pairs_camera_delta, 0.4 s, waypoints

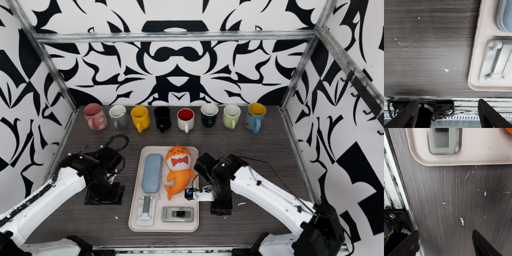R 93 262 769, 1 62 78, 1 -78 62, 68. L -290 262 787, -1 65 76, 100 0 1, 77. Camera 897, 0 -62 -78

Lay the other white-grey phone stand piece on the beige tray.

R: position x=+0 y=+0 z=+0 rotation rx=-0.1 ry=+0.0 rz=+0.0 grip=+1 | L: position x=-16 y=-8 z=-10 rotation rx=+1.5 ry=+1.0 rz=+0.7 grip=+1
